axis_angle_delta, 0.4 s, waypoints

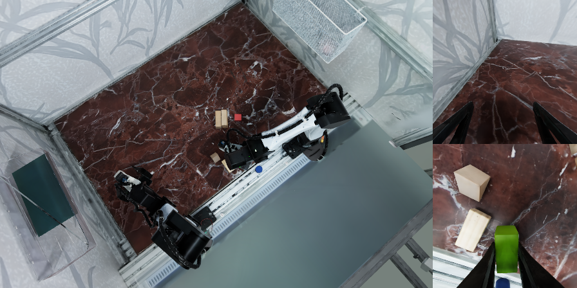R 112 -23 22, 22 9 -97, 45 -89 2, 29. L 312 395 70, 88 26 -39, 29 -96 0, 92. Camera -10 188 1064, 21 -16 -96, -60 -80 0

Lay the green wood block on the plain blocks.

right position: 1.9 -0.6 4.1; rotation: 0.48 -0.13 0.87 5.6; gripper: 1.7
left rotation: 0.29 -0.95 -0.13 0.1
